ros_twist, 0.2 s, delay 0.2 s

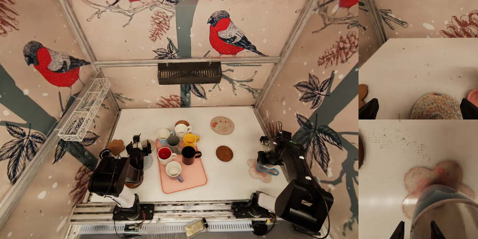R 213 -386 104, 21 3 -98, -4 -100 -3, 29. L 360 315 92, 95 15 -26, 14 -99 -7, 93. Camera -124 59 873, 65 0 -76, -2 -100 -2

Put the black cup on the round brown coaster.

right_twist: {linear: {x: 0.033, y: 0.274, z: 0.046}, angular: {x: 0.05, y: 0.01, z: 0.33}}
right_gripper: {position: 0.028}
left_twist: {linear: {x: 0.000, y: 0.000, z: 0.000}, angular: {x: 0.00, y: 0.00, z: 0.00}}
left_gripper: {position: 0.093}
